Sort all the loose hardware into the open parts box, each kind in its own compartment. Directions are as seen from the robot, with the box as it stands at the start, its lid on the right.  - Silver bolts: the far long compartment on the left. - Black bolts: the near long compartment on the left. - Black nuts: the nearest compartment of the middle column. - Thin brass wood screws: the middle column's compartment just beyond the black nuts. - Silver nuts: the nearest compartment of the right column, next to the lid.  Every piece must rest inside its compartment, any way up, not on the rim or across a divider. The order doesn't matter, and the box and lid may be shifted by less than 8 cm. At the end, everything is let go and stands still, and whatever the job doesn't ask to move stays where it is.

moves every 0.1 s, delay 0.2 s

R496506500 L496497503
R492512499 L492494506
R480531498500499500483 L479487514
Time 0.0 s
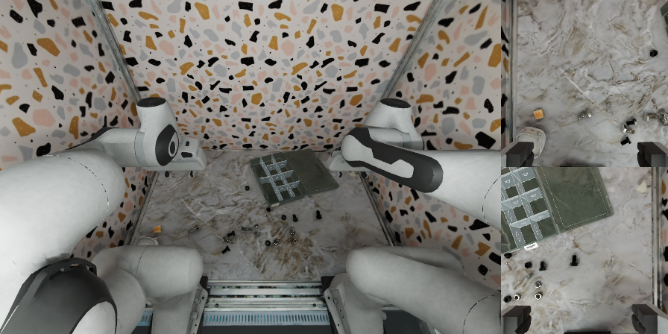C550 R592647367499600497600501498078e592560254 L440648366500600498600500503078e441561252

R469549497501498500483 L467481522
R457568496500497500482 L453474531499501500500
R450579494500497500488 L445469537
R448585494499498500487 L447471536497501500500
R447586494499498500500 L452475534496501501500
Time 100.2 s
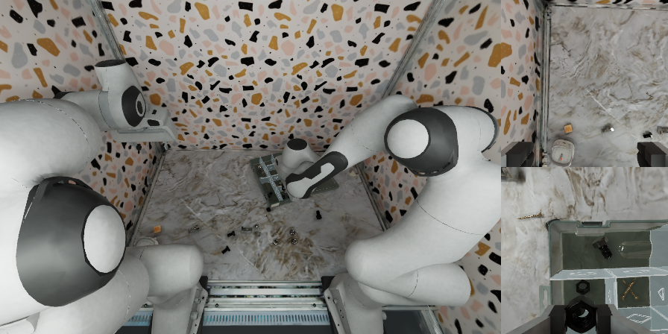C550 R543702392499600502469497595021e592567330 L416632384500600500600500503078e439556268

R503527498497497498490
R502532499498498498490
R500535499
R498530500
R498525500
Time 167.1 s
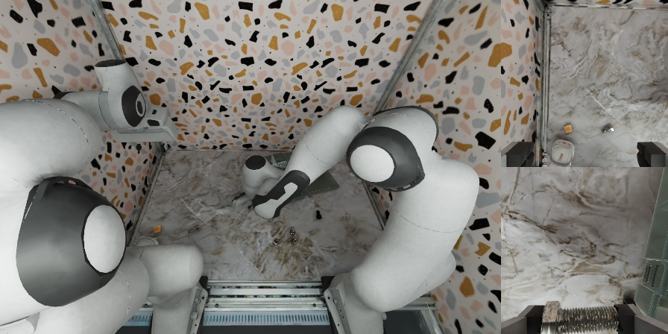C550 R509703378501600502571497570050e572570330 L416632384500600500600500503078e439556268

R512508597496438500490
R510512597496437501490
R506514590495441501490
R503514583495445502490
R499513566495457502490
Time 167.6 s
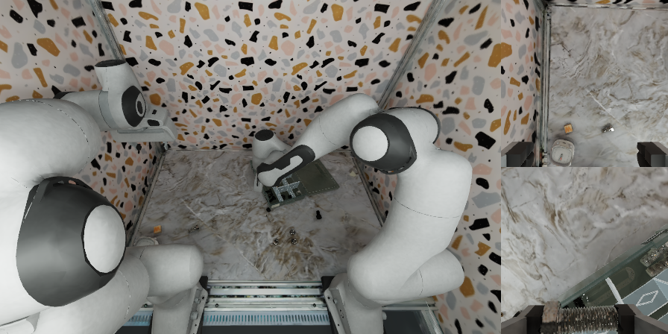C550 R518701408503600503509497600050e579576340 L416632384500600500600500503078e439556268

R495511551496467502490
R492512532496480502490
R490513518497488502490
R490521510497494502490
R491528507497496502490
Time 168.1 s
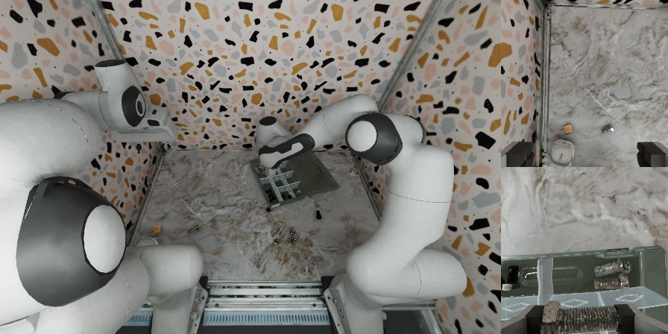C550 R521704425502600502470499595050e584586351 L416632384500600500600500503078e439556268

R492534507498497502490
R492538508498498503490
R492534509499499503490
R491528510
R491519510
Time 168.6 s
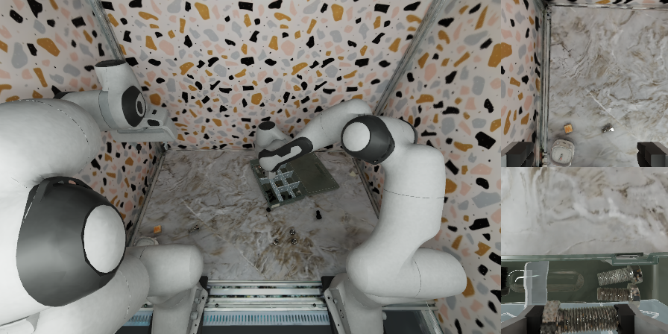C550 R521712424502600499468501595050e584590354 L416632384500600500600500503078e439556268

R491512510
R491508510
R492507509
R493508507
R496508503
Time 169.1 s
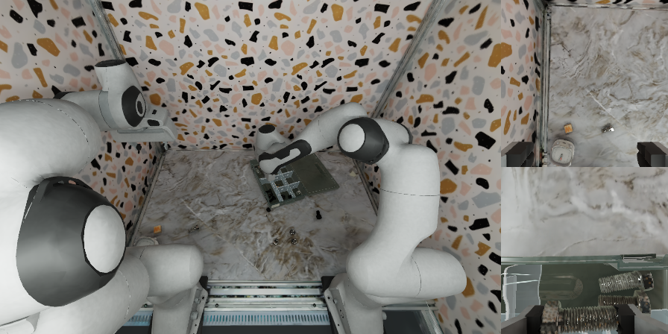C550 R520715425501600499468501595050e583593356 L416632384500600500600500503078e439556268

R498507501
R499504501
R499502501
R498502501
R498502501
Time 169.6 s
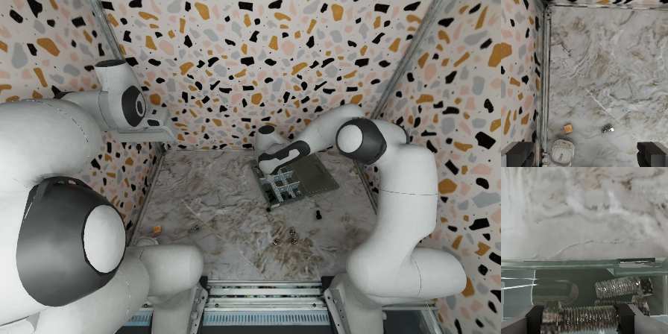C550 R520716425501600500468501595050e583595356 L416632384500600500600500503078e439556268

R498502501
R499502501
R499501501
hold
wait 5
R500499500500499500514
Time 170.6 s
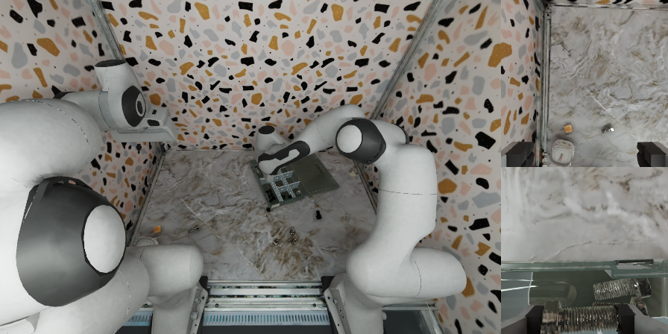C550 R519717425500600500468500595050e583595357 L416632384500600500600500503078e439556268

R500498500500499500505
hold
R500499499500500500495
R501494498499500500506
R501488497
R501475496
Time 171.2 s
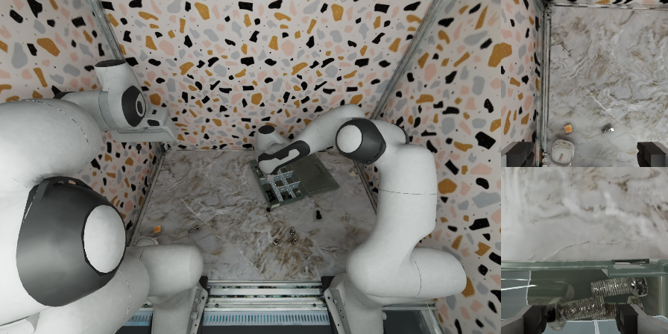C550 R519716426500600500467500595053e583594356 L416632384500600500600500503078e439556268

R502463495
R505461483498508501500
R509465470497514503500
R514476445496527506484
R517485426495537509484
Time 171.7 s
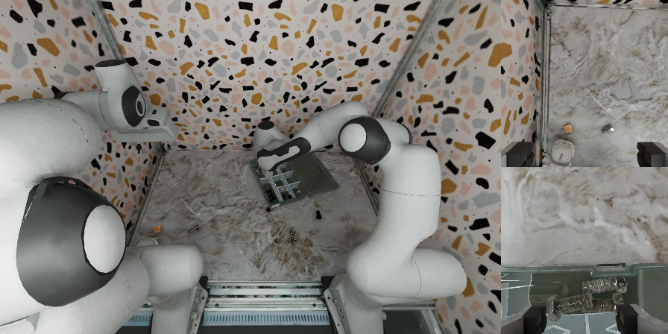C550 R517708426498600502471498596053e584590353 L416632384500600500600500503078e439556268

R520491409497546511482
R524492401498551512491
R527492396500553512492
R531490396502555511500
R532490399504555509500
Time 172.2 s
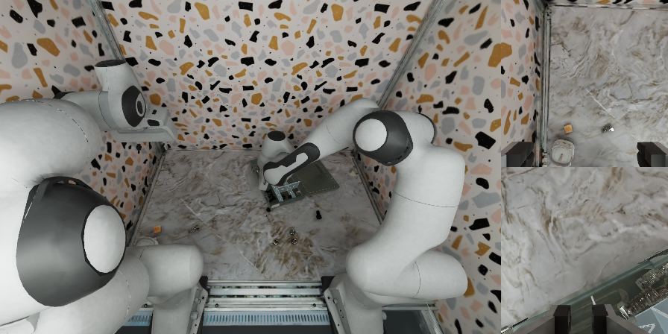C550 R517707397480598506529500596020e582577341 L416632384500600500600500503078e439556268

R530487401506556509500
R524484411508552508500e436468412
R521483417509551509500e441476414
R520486429509545507500e452484427
R522490440508538506500e462490441
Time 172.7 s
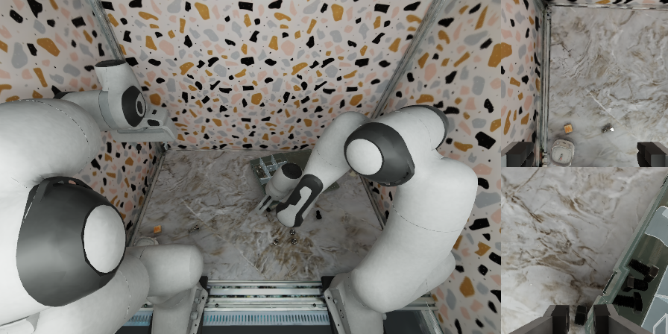C550 R521708373479596519568500573018e569569325 L416632384500600500600500503078e439556268

R523492456506528504500e477493458
R522494474504517502500
R520494491502511501500
R519494501501508501500
R516494501500507500500
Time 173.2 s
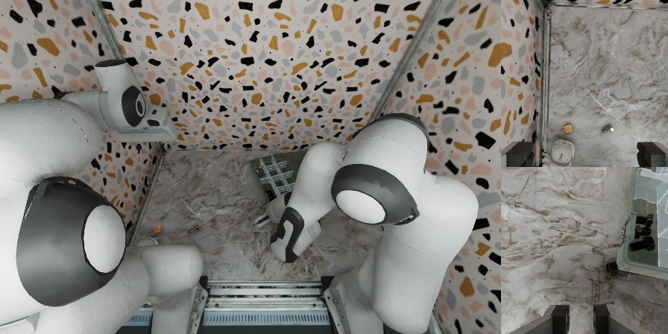C550 R522707358481593532585500552018e556567311 L416632384500600500600500503078e439556268

R514495498500505500500
R511496496500504500500
R507497495
R503498496
R500499497
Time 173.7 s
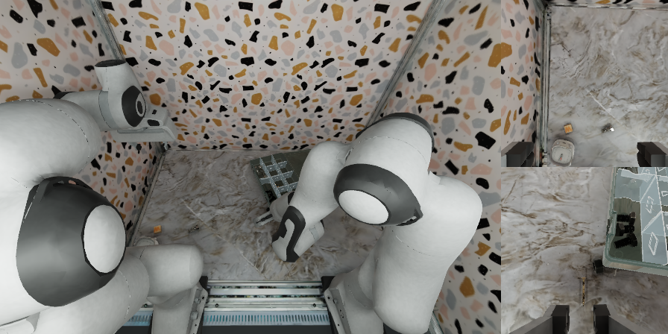C550 R527706359483593533588500547018e557566310 L416632384500600500600500503078e439556268

hold
hold
hold
R500501502
R500501502
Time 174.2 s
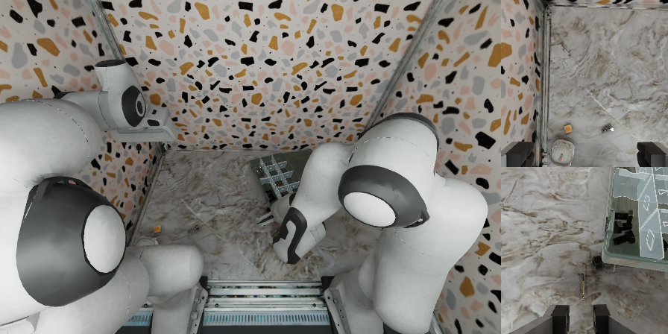C550 R527705358483593533588500547018e556566311 L416632384500600500600500503078e439556268

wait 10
R496507505
R493514509
R491527513
R490539516
R491545516
R492548515
R493540511
R494532507
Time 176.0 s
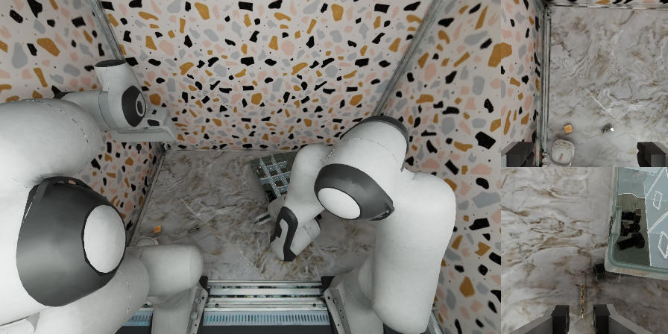C550 R524716363484593534588498547018e549574317 L416632384500600500600500503078e439556268

R495522503
R495514501
R496509500
R497506499498500503500
R498505499498500503500
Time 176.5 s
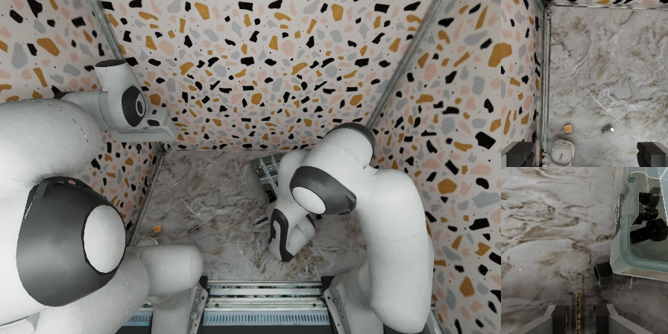C550 R524723364485593534588497547018e543581323 L416632384500600500600500503078e439556268

R499505498
R499504499
R498503498
R497503498
R497502498
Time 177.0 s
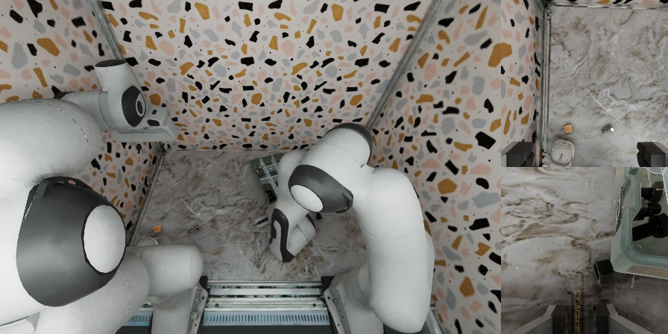C550 R524724364484593534588498547018e543583324 L416632384500600500600500503078e439556268

R497502499
R498502500
hold
hold
hold
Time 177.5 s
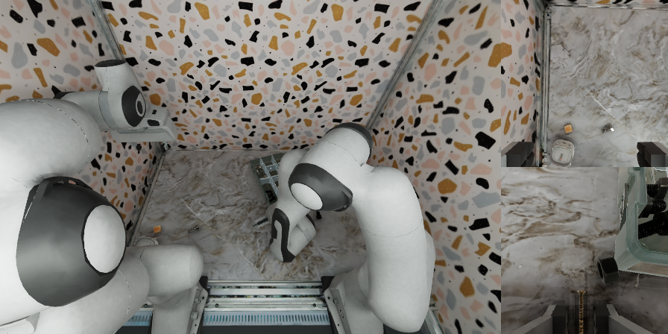C550 R524724364482593533588500547018e544583325 L416632384500600500600500503078e439556268

R499500499500500500482
R500499499500500499482
hold
hold
hold
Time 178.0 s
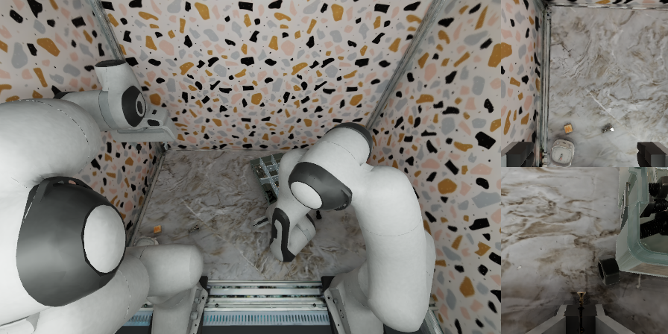C550 R523724364482593533588501547002e544582325 L416632384500600500600500503078e439556268

hold
R502492497
R503485495
R505465494500498499499
R508446494500497499499
R513436508496484496499
R518433522493472494499
R526444543491456491499
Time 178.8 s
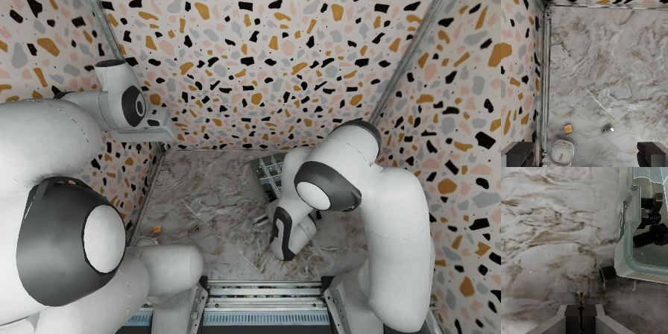C550 R522715365480593530584501554002e554575323 L416632384500600500600500503078e439556268

R536457561491446488499e635476534
R539473575493434484499e626498544
R537483588493422480499e615515552
R535485601494412478499e602526556
R535485616495405478499e591534558
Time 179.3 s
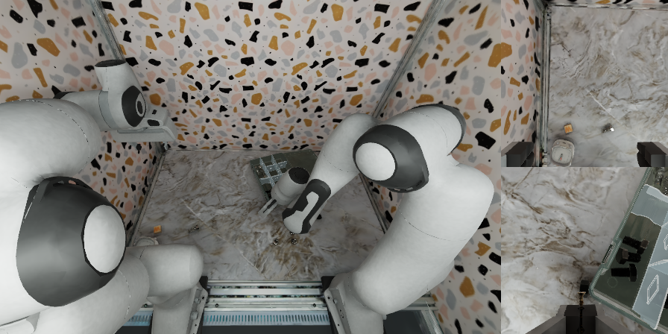C550 R528706373481597514561501579002e577566326 L416632384500600500600500503078e439556268

R533484615497412481499e577537554
R531486606498422485499e561537549
R523493580498443490499e544533540
R513502550497465495499
R502518520497482498499
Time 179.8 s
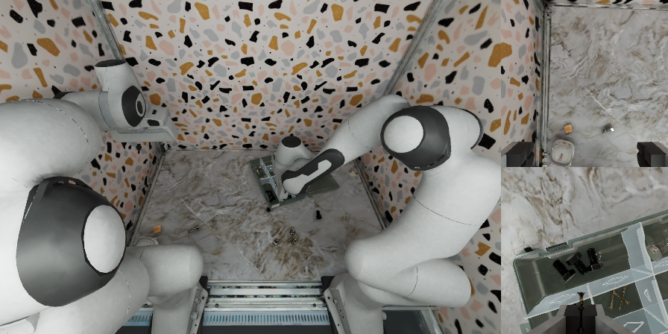C550 R539701404499600503479497598002e595572338 L416632384500600500600500503078e439556268

R497528503497490498499
R497533498498493498499
R499536500498496498499
R500530502
R500524504
